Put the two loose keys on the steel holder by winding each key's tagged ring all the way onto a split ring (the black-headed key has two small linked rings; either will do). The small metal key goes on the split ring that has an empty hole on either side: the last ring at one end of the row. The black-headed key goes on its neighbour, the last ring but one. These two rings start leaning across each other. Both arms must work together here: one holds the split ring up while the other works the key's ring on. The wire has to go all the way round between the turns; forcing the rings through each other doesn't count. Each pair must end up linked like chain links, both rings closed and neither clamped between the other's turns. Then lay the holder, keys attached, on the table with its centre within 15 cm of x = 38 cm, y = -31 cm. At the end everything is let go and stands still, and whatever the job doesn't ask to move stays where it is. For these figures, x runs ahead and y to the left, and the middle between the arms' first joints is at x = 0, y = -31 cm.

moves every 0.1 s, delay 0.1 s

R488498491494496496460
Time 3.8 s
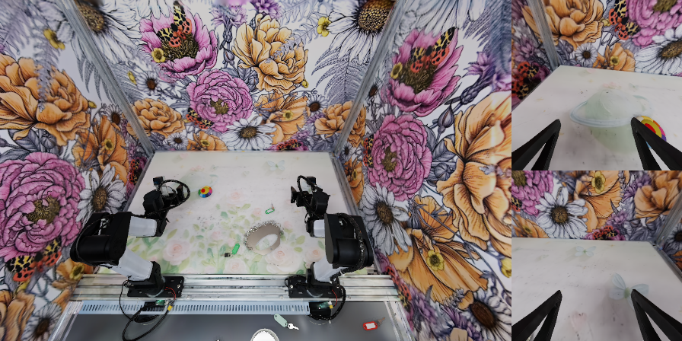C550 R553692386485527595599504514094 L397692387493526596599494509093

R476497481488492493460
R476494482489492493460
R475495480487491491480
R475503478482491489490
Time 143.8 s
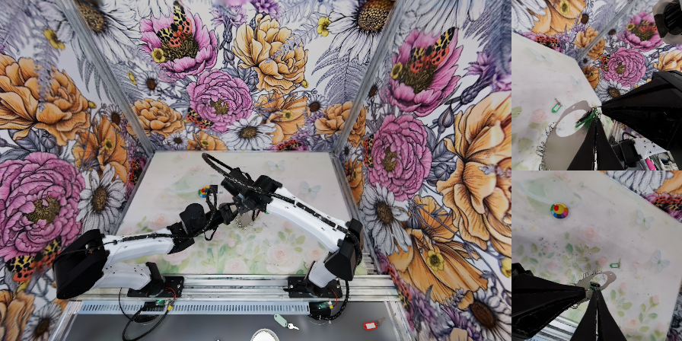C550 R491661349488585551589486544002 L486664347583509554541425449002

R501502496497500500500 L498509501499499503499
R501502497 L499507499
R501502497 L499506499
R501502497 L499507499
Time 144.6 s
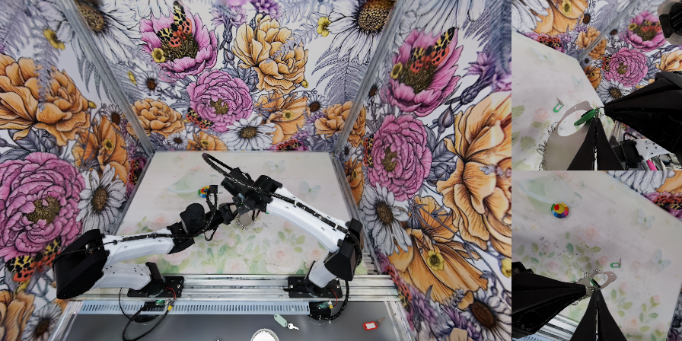C550 R491661348488585550589487544002 L485665347583510555543425449002

R501502497 L499506499
R501502497 L499507499
R501502497 L499507499
R501502497 L499506499
R501502497497499500500 L499506500505501505499
R501502497496499500500 L499505500510500509499
R501502497496498501500 L498505500515500511499
R501502497495498501500 L498504500518500513499
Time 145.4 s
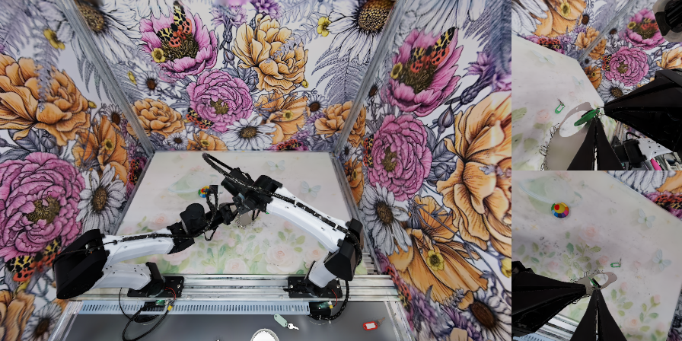C550 R491661348487586550589487544002 L485665347583510556545429446002

R502502497495498501500 L498504500520500513499
R502502496495497500500 L499503499521500514499
R502502496495497500500 L499503498522500514499
R502502495495496500500 L499503497522501514499
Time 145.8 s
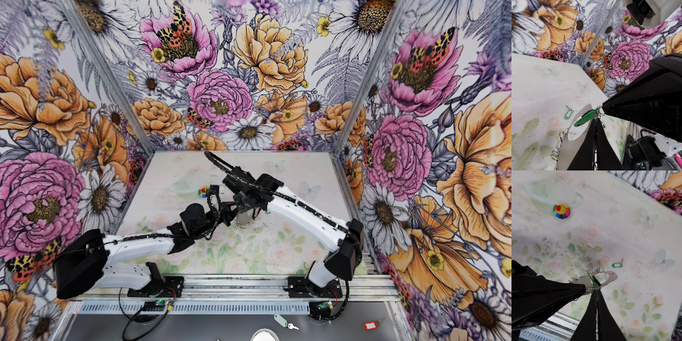C550 R491661349486586549589490544002 L485664348582509557552444435002

R502503495495497500500 L499503497522501513499
R502503495494497500500 L500503497522501513499
R502503495494497501500 L500503496522501512499
R502503496495497501500 L499502496522501512499
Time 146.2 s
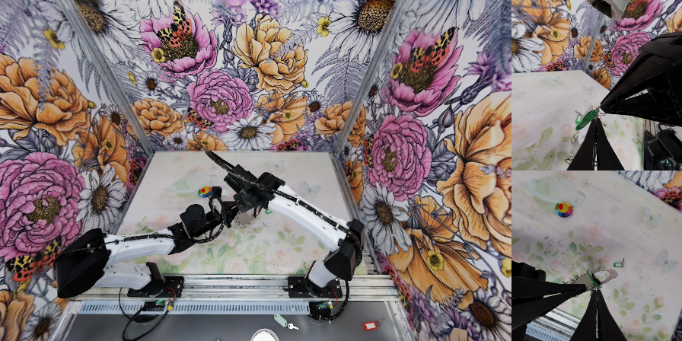C550 R491660349483587546588493546002 L485664348581507559557467425002

R501504496496498500500 L499503496517501509499
R502503496497498499500 L499502496511501506499
R502503496497499499500 L500502496507501503499
R502503496497499499500 L500502496505501501499
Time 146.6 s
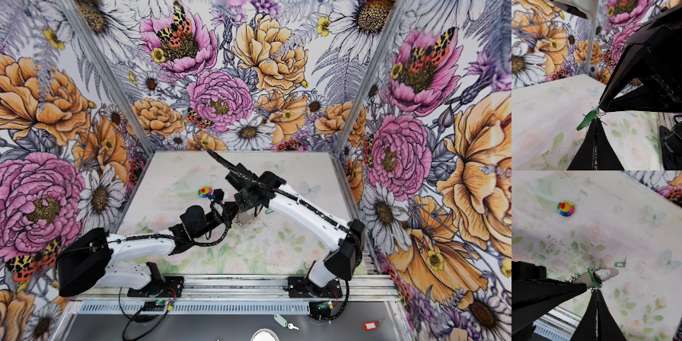C550 R491660349482588544588494547002 L485664348581506559559480422002

R502503496497499499500 L500502496503501501499
R502504496497499499500 L500503496503501500499
R502504496497499499500 L500503495
R502504496497499499500 L500503495
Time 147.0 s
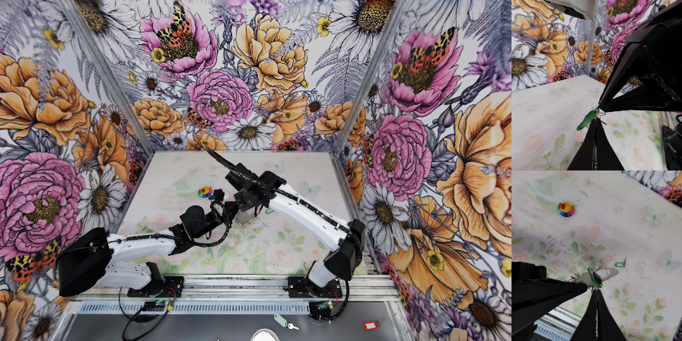C550 R491660349482588545588494547002 L485664348580505559559482422002

R502504496497499499500 L499503495
R502504496497499499500 L500503495
R502504496497499499500 L500503495
R503504496497499499500 L500503495
R502504496497499499500 L500503495
R502504496497499499500 L500503495
R503504496497499499500 L501503494
R502504496497499499500 L501502494
R502504496497499499500 L502502493
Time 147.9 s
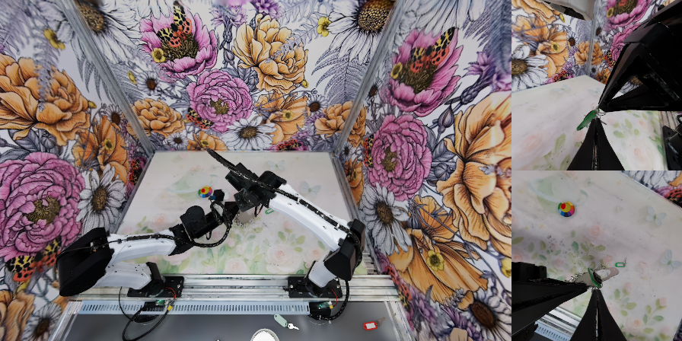C550 R491660349482588544588495547002 L485664348580505560560482422002

R502504496497499499500 L502502492501503500499
R503504496497499499500 L503502492501503500499
R503504496497499499500 L503502491501503500499
R502504496497499499500 L504501491501503500499
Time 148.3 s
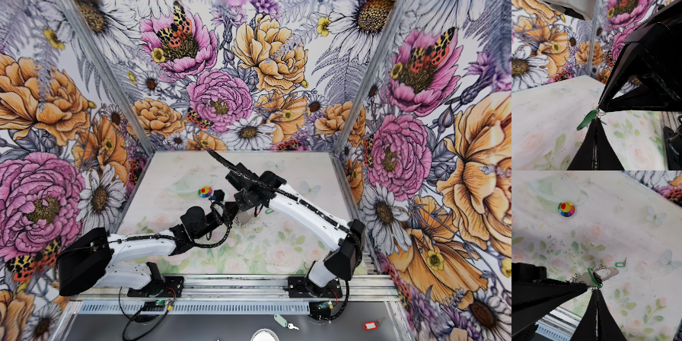C550 R491660349482588544588495547002 L485664348579505561561482422002

R502504496497499499500 L503501491502504500499
R502504497 L503501491502504500499
R502504497 L503501491502504500499
R502503497 L503501492501504500499
